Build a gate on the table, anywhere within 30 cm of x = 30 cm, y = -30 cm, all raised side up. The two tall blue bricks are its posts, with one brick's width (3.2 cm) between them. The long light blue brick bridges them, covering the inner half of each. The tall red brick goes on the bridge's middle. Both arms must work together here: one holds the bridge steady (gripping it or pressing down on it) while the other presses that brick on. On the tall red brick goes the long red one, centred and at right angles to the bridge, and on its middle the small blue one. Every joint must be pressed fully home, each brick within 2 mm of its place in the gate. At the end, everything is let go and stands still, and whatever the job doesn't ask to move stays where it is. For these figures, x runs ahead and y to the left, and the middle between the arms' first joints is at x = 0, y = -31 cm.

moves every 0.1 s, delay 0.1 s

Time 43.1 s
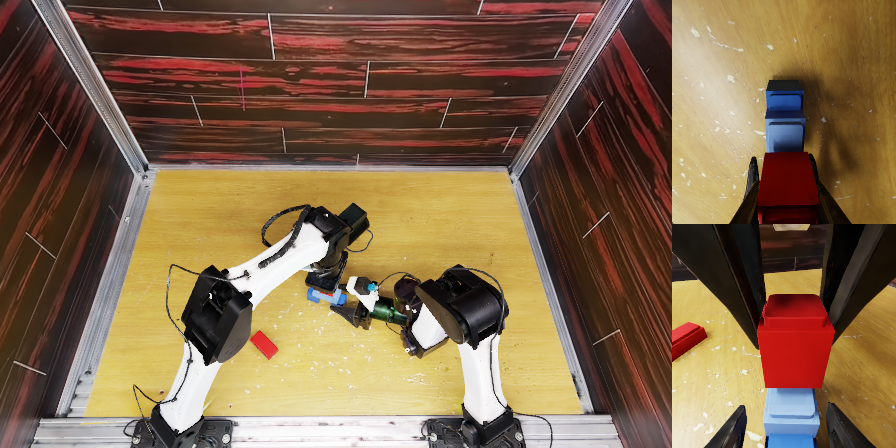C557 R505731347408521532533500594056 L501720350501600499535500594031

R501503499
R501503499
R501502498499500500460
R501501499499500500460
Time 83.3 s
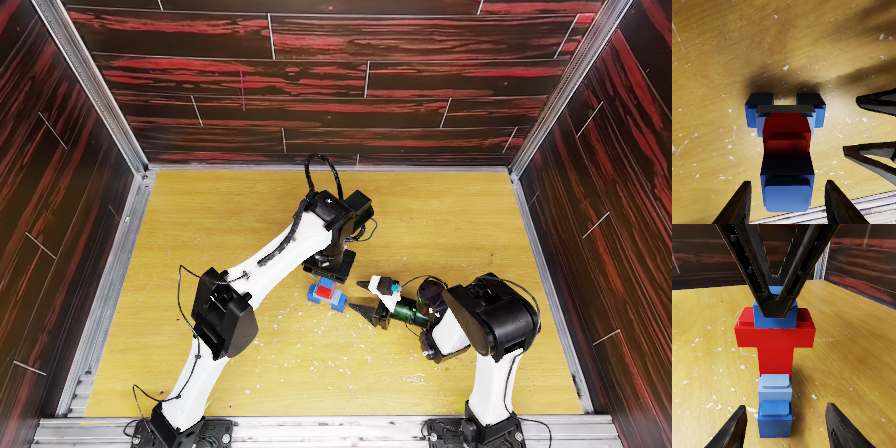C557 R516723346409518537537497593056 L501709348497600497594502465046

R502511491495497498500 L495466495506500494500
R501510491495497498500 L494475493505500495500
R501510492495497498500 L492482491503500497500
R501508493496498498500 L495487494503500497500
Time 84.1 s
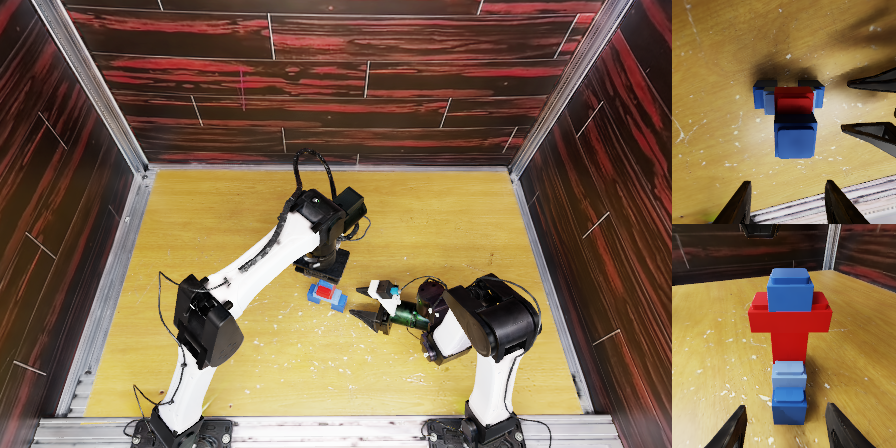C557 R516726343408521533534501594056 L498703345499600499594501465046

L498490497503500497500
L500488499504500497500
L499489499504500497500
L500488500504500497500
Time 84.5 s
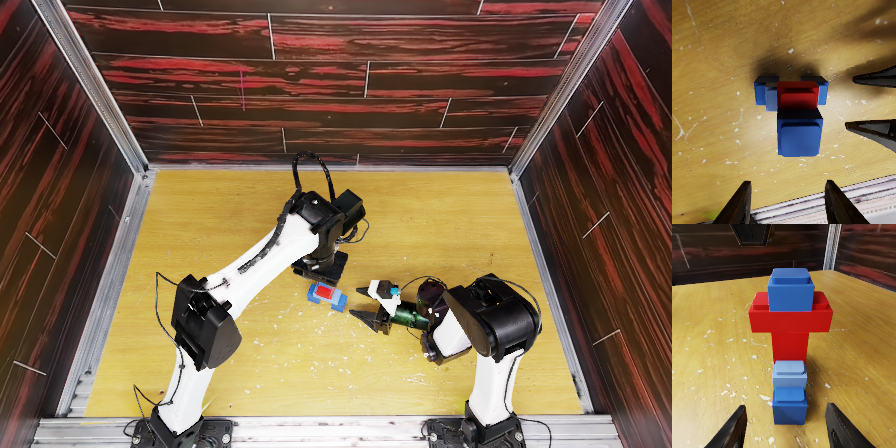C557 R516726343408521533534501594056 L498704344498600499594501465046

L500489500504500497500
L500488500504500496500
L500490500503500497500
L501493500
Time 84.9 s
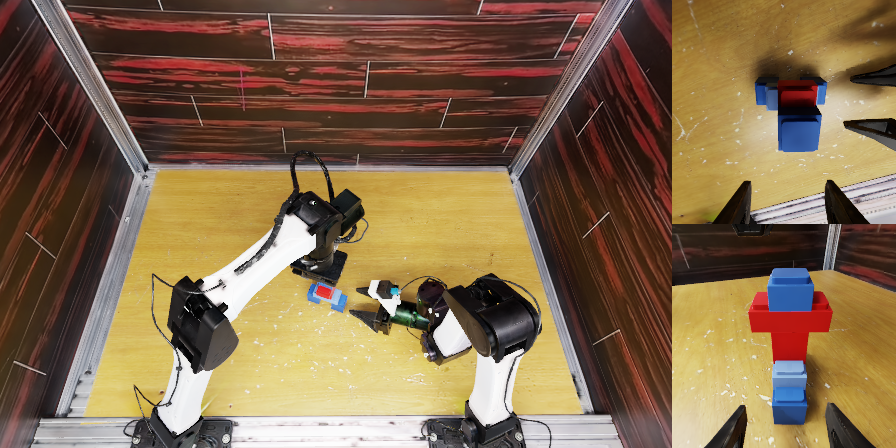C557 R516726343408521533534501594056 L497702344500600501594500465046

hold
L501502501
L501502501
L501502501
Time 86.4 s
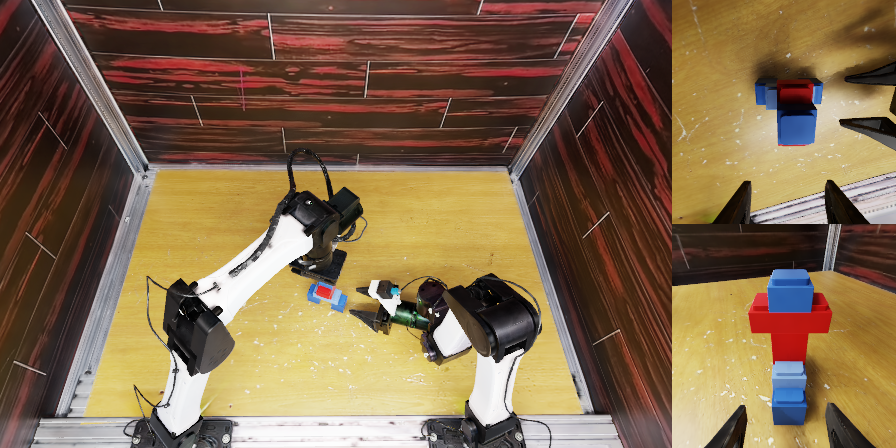C557 R516726343408521533534500594056 L497700344501600502594499465046

hold
hold
hold
hold
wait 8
done
